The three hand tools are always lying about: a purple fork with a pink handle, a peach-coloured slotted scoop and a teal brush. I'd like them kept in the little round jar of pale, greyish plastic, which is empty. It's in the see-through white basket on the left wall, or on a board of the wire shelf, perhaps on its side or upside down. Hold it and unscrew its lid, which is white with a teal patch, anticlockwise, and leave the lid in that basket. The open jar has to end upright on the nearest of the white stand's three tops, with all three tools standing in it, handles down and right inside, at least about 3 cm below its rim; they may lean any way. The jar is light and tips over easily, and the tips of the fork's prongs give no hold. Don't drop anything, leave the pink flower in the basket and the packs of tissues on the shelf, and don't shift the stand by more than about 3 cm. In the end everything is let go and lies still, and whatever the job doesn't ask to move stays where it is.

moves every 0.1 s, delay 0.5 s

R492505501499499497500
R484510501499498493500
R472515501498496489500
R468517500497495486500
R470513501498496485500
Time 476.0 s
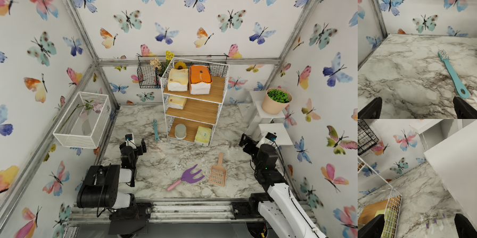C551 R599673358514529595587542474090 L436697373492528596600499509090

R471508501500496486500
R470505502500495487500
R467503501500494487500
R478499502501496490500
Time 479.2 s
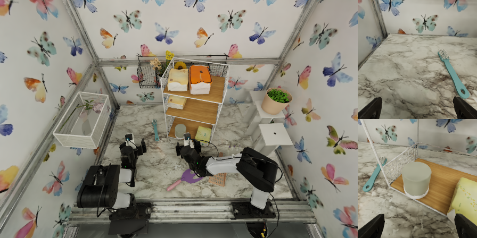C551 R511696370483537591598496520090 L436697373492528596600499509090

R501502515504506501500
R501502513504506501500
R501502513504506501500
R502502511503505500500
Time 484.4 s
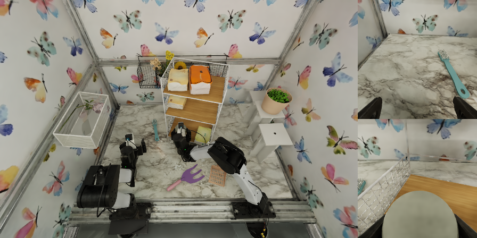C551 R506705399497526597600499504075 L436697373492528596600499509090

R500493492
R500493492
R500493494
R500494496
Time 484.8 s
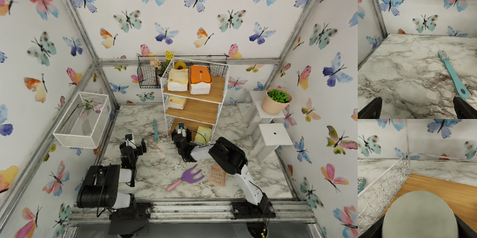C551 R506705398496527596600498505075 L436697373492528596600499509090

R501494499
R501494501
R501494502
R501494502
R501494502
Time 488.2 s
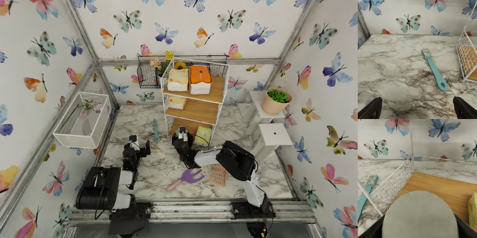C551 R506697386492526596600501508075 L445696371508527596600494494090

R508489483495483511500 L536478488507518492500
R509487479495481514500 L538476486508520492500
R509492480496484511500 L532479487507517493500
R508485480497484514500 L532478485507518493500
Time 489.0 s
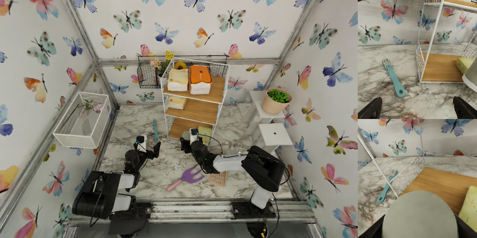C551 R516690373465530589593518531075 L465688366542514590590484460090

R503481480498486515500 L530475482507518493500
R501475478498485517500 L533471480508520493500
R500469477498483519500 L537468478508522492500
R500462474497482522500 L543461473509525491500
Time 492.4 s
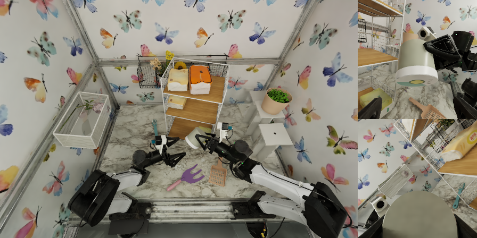C551 R524649351420491559538568562075 L506658340593479529526483405090

L511505509499497502500
L511508509498498502500
L511510508498498503500
L510510508498498503500
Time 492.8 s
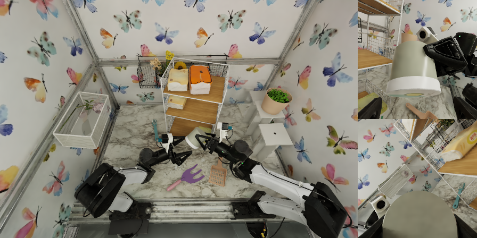C551 R524649351420491559538568562075 L514657342593477530526481405090

L510509507498499503500
L509510506498499503500
L507511505498499504500
L505512504498499504500
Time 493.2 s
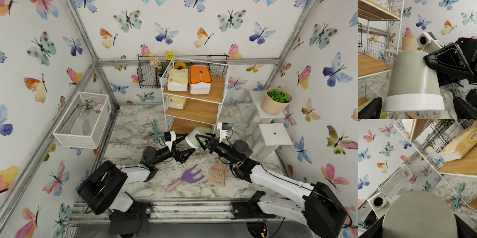C551 R524649351420491559538568562075 L517654343592475530527482405090

L504512504498499504494
L504511503498499503494
L503511503498499503489
L503511503498499503489
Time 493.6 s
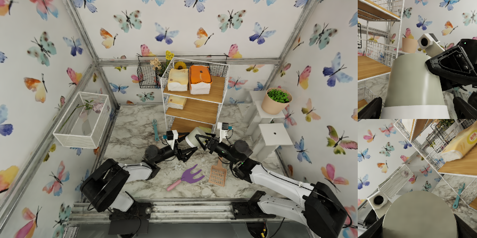C551 R524649351420491559538568562075 L519654344592475531527482405090

L503510502498500503489
L503509500498501502489
L502508500498501502489
L502508500499501502494
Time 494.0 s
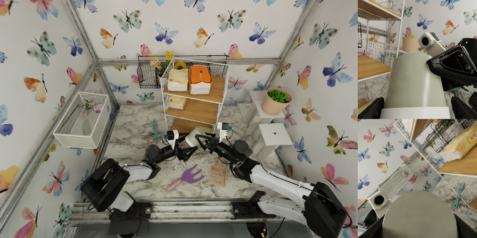C551 R524649351420491559538568562075 L520654345592476531528482406083

L502507499499501502494
L501507499499501502494
L501507500499500502504
L501507500
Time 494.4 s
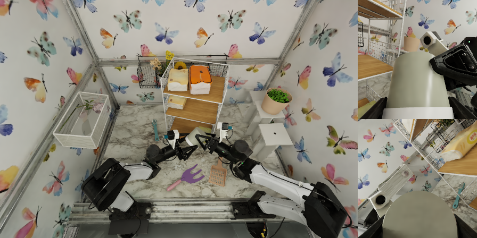C551 R524649351420491559538568562075 L520654346591476533529482406075

L501506500
L501506500
L501506500
L501506500
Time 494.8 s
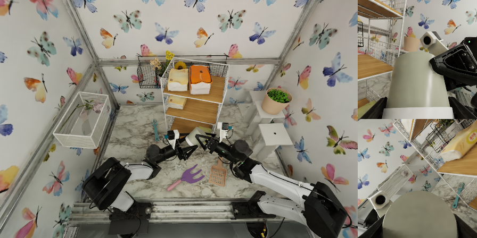C551 R524649351420491559539568562075 L520655346591476532529482406075

L501506500
L501505499
L501505499
L501505499
L501505499
L501505499
L501505499
L501505499499500502514
L501505499499500502511
L500504500499500501506
R499503499 L496491500502500497500
R498505498 L495485499503500495500
R498505498 L495484499503500495500
R499505499 L496485498502500495500
R499505499 L496487498501500495500
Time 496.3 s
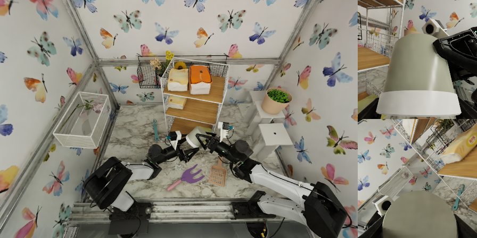C551 R524648351421489560538568563075 L522660346593482533529480406087

R499505499 L495491498499501496500
R500504499 L494496498497502496500
R500503500 L495500498497502498500
L497501499497501498500
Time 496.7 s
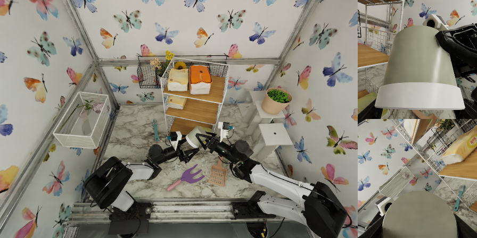C551 R524647351421489560538568563075 L522660345593482532529480406086

L499501499498501499494
L499501501498500500494
L500502501499500500489
L500502500499500501489
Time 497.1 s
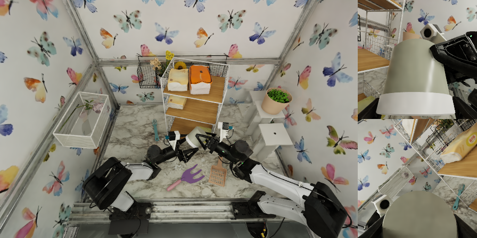C551 R524648351421490560539568562075 L520657345593479531527479406086

L501502499499501501489
L501502499499501501489
L501502499499501501494
L501502499499501501494
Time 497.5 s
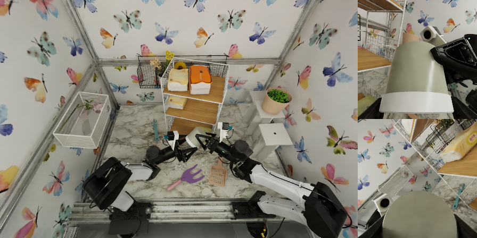C551 R524649351420491559538568562075 L520657345592478531526477406079

L501502499499501501494
L501502499499501501504
L501502500
L501502499
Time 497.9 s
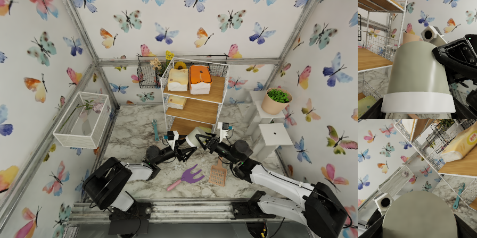C551 R524648351420491559538568562075 L520657345592478532526477406076

L501502500
L501502500
hold
hold
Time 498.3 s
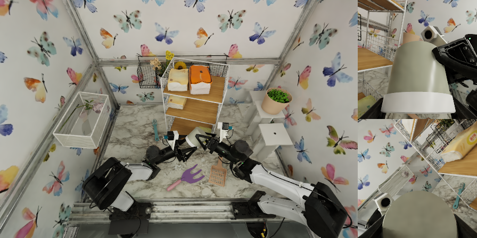C551 R524649351420491559538568562075 L520657345592478532527477406076

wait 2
R500500500500500500515
R500499500500500500515
R500499500500500500510
L499495503502497498500
R500502499 L498493504502496497500
R500502499 L498493504503496497500
R501502499 L497494504502496497500
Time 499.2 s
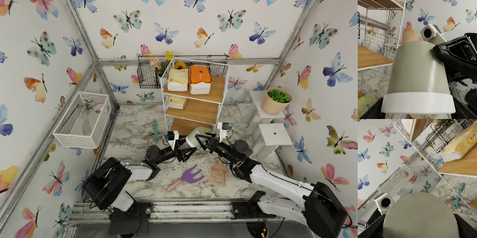C551 R524649351420491559538568562084 L520658344593480530525476406076

R502502499 L498494504502497498500
R509503493 L499496502
R516504487 L499497500
R527508480
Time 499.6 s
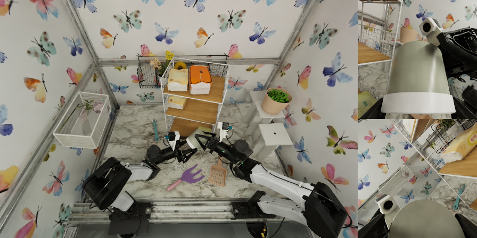C551 R524648351420490559538568563089 L520659344594481529524475406076

R533514476
R527519477500498495500 L501502500495499502500
R519523481501497491500 L502502499491498503500
R507528489505496486500 L502500496484498504500
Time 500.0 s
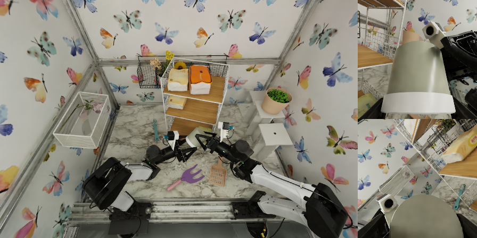C551 R525647350420489559538568563089 L520658345593479531526476406076

R501528494509495482500 L502497494480497505500
R497528497511495480500 L502498495476497507500
R497525497514495479500 L503502498474496509500
R497521497516495479500 L503507499471496511500
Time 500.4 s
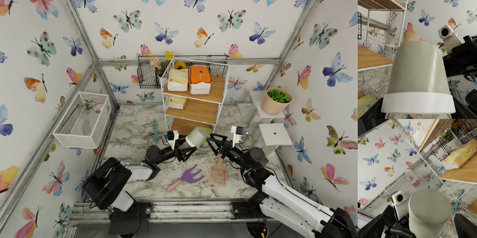C551 R536643343422483560538564567089 L520658345592480533527475407076

R497518498517495480500 L503512498470496512500
R497514498518495480500 L502512497470496513500
R497511498519495481500 L501511496471497513500
R498509498520495481500 L499509495471497513500
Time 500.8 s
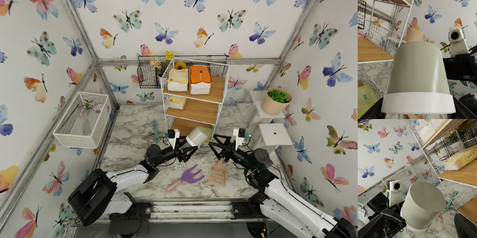C551 R538645341418486556543549576089 L520654343592488538531462413076

R499510499519495481500 L499507494472497513500
R499511500519495481500 L498506492472498514500
R499511500518495481500 L498505492473498514500
R499512499518495480500 L499507492473498515500
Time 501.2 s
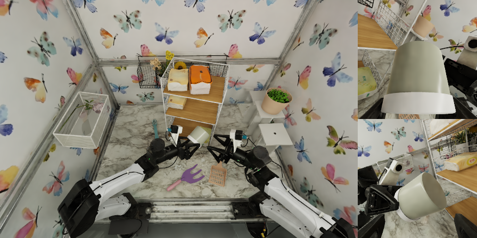C551 R537648341414492551548525584089 L521654343590507542539445426076

R500513500518495480500 L499512492472498516500
R500513500518495480500 L499513491472498517500
R500515501517495481500 L498511490472498517500
R500515501517495481500 L498509489473498517500
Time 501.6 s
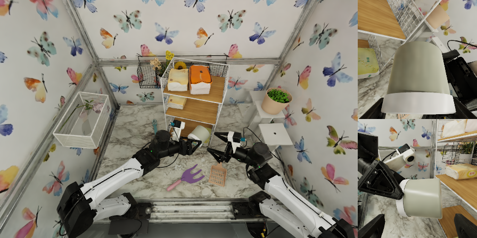C551 R538648341412496547547498588089 L522652343587527542548434443076

R501514501517495481500 L497508489473498517500
R501513501517495481500 L496508488473498518500
R502512501517495481500 L495508487473498519500
R502513501516495481500 L494509487473497519500
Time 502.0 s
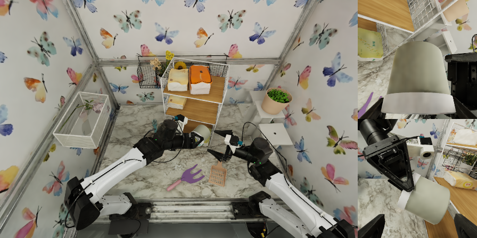C551 R538648342410503544541470586089 L523651344580547537559430461076

R502514501515496481500 L493510485474497519500
R501513500511496485500 L491512484478497516500
R501514499506497489500 L489512482481498513500
R501515499501498492500 L488511481486499509500
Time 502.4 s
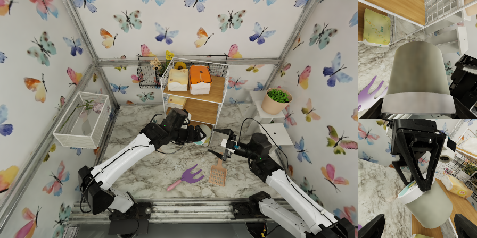C551 R538649343410510542531446578089 L525649346570565528571433478076

R501513499498499495500 L491508483490500506500
R501510499496500497500 L493505486493501504500
R501509500496500498500 L496503489494501503500
R501508500495500499500 L497502490495501502500
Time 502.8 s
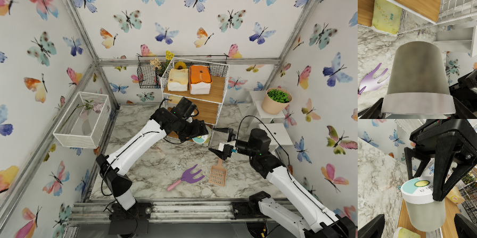C551 R538649344411517542518429568089 L526649347559579518580441492076

R501507500496500499500 L499502492496501501500
R501504500497500500500 L500502494497501500500
R500502499 L501501496
L501501498
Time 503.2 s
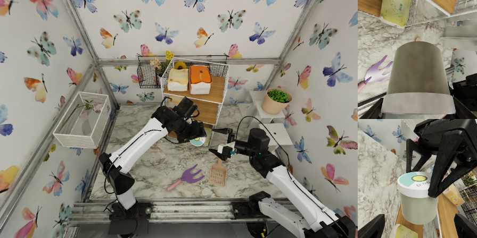C551 R538650344411519541514426566089 L524650345554583513584445497076

hold
hold
hold
hold
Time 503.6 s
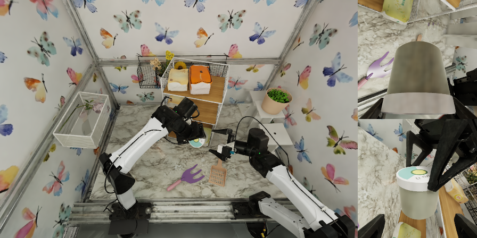C551 R538652344411522541513428568089 L523651343553584511585447498076

hold
R497501501499501500500
R494502503
R487504507500502499500
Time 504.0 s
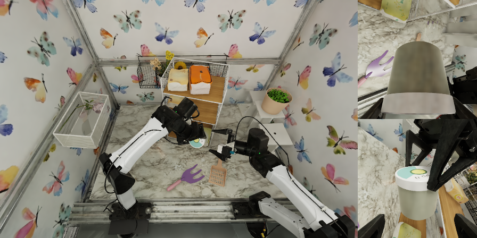C551 R538652344411522541513428568089 L524650343554584510584446498076

R482505510
R478504513501503499500
R477501516502504499500
R478498516504504500500
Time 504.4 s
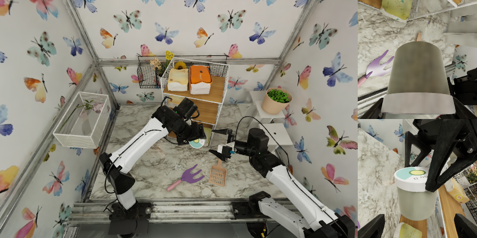C551 R538652344411522540514429569089 L523651343553584509585447499076

R480495516505504501500
R485493514505504501500
R486493512505503501500
R491491509505503502500
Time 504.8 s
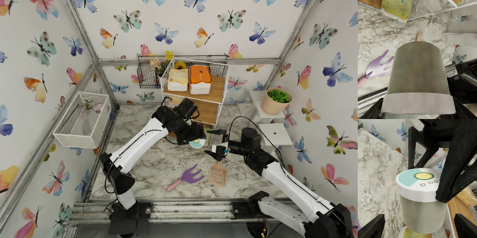C551 R532656345411525538511431572089 L524651343553584509584446498076

R494491507504503502500
R497491505504502502494
R497492504503502501494
R497493503503501501489
